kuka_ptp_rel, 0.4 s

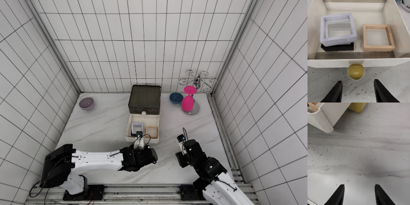R joints 32 32 29 -48 4 5, 171 -212 125, 56 26 -79, 43 -90 0, 50. L joints -73 94 57 -31 -46 -60, 213 8 120, 75 -7 -65, -7 -100 2, 50. Camera -127 -62 902, 65 0 -76, 0 -100 0

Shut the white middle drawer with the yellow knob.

R: GRIP(50.1)
L: PTP_REL {A1 6.27, A2 3.23, A3 -0.57, A4 13.36, A5 -0.14, A6 10.34}
L: GRIP(49.8)
